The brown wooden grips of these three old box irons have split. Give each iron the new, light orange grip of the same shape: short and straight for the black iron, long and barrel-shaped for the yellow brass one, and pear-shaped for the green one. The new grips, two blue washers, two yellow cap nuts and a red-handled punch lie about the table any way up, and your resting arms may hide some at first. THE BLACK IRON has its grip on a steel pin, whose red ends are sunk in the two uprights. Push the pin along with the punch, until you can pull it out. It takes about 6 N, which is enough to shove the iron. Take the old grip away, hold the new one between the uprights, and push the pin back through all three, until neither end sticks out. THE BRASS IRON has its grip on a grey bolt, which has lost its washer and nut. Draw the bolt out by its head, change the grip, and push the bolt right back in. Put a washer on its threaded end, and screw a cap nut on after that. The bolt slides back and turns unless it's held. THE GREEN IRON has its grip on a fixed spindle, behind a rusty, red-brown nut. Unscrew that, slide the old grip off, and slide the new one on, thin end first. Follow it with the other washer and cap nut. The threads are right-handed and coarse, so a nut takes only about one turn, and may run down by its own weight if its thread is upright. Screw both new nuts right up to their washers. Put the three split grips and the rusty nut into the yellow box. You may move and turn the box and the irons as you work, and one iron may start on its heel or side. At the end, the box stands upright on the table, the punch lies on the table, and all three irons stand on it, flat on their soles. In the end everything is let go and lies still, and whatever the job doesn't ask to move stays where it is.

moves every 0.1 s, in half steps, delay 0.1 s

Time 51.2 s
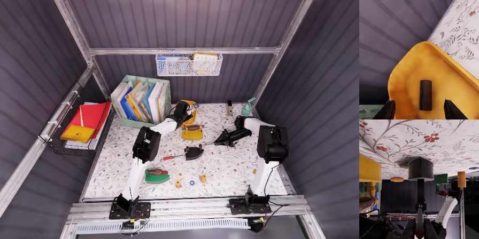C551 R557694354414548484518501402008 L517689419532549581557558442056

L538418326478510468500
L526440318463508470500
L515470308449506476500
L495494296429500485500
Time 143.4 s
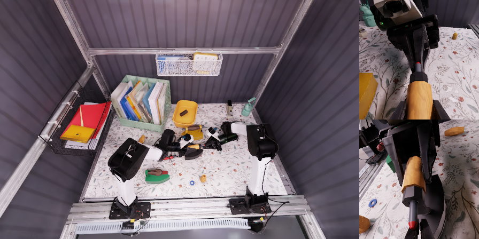C551 R538699354409534476486529595001 L524693350594530514516496401028

R480470496510498507500 L498502506
R480470496510498507500 L500500508
R482468497510498507500 L500500506
R482468497510498507500 L500500506
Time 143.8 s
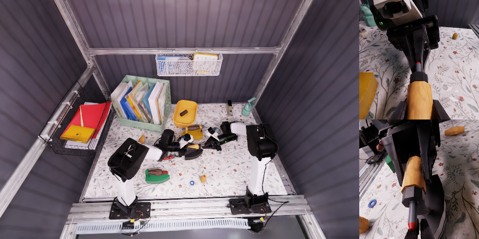C551 R538699354409534476486529595001 L524693350594530514516496401028

R485468495510498507500 L502500507
R485468495512498508500 L503500505
R486470498510498509500 L503500505
R488472498505500510500 L502500507
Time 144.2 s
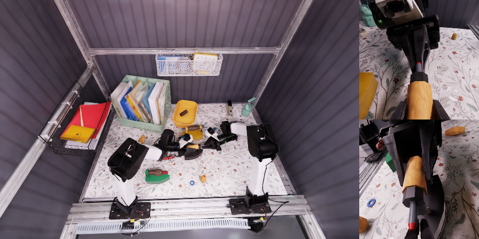C551 R537698354410536476486526595001 L523693350595529513515495401028

R488472498501500511500 L504500507
R488474498501500511500 L504500507
R488474498499500510500 L504500507
R490474499499500510500 L504502507
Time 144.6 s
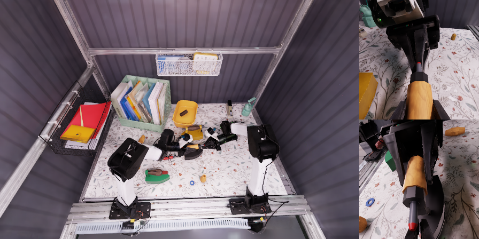C551 R537698354410536477485525596001 L523692350595529513515495401028

R490476499499500510500 L504502507
R492478500499500510500 L506502506
R492476500499502510500 L506502506
R492478500499502510500 L506502506
R492478500499500510500 L506502506
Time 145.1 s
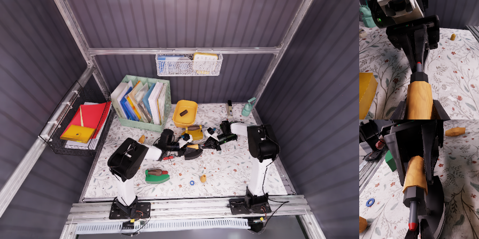C551 R537698354410536477485525596001 L523692349595529513515495401028

R492478500499500510500 L506502506
R491478501499500510500 L506502508
R492478500497500510500 L506502506
R492478500497500510500 L506502506
R491478501499500510500 L506502506
R498480499498500508500 L506502508
R506484500498500506500 L506502508
R518490501499500504500 L506502508501494502490
R530494505499500502500 L506502508501494502490
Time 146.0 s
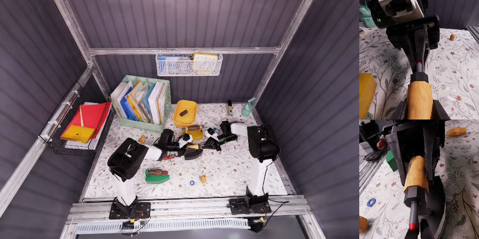C551 R537698353410536476485524596001 L523692349595528512514495401028

R531496509 L506502508503494503490
R533504514498504499500 L506504508503494503490
R535512515497504497500 L504504507
R537516517495506496500 L500506506
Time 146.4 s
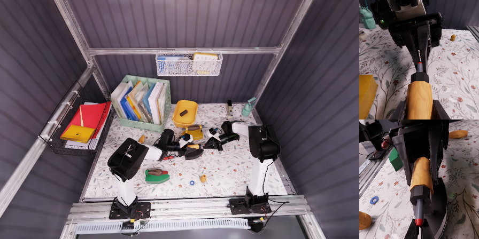C551 R539696353410536476483522596001 L524692349595528513515497401028

R532516518493506496500 L498506506
R529516515490506497500 L494508505
R526510512489506501500 L494508505
R524504509489506503500 L495506503
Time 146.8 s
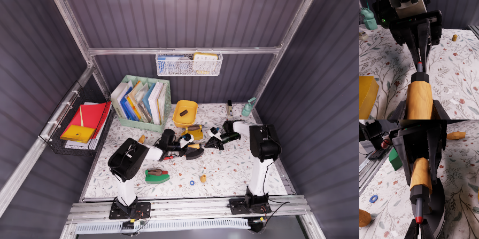C551 R541695354409536477483520596001 L524692350595528514516498401028

R522502509488506505500 L495506503
R520502508488508505500 L495506503
R519502508486508504500 L495506503
R519502508484508504500 L496506501
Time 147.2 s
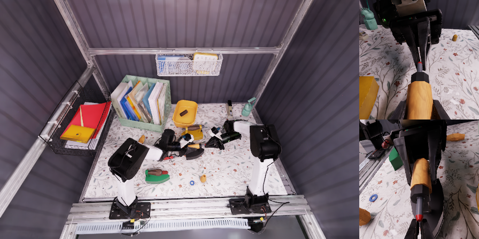C551 R541695354409535477483519597001 L525692350595528514516498401028

R519504508484508504500 L498506499
R519504508484508504500 L498506499
R519504508484508504500 L498506499
R517504507484508504500 L498506499
R513504504486506504500 L498506499
R510506503491504501500 L498504499
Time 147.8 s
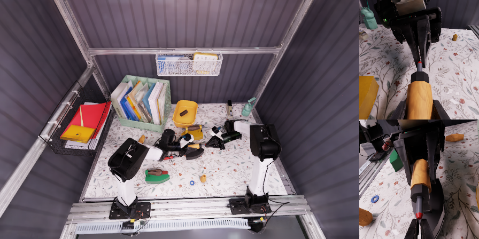C551 R542694354408533477484522596001 L524692350595529514516497401028

R506510502
R510534495500496487500 L501496498
R510544488501492482500 L501496498
R510546488501492482500 L501496498
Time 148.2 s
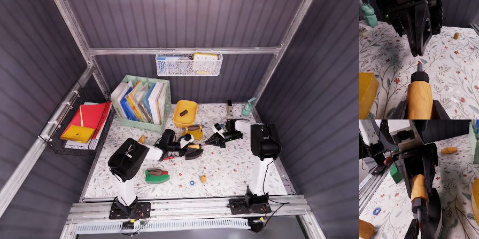C551 R542690356405524481487525596001 L524693350594530515517496402028

R510542488503492482500 L501496498
R510538488503492482500 L501496498
R509532490503492484500
R507524492502494486500
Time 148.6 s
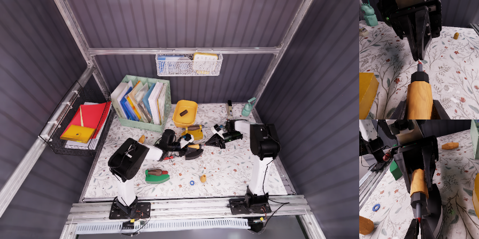C551 R542692355406527480486525596001 L524693350594530515517496402028

R506516494501496490500
R503508497
hold
hold
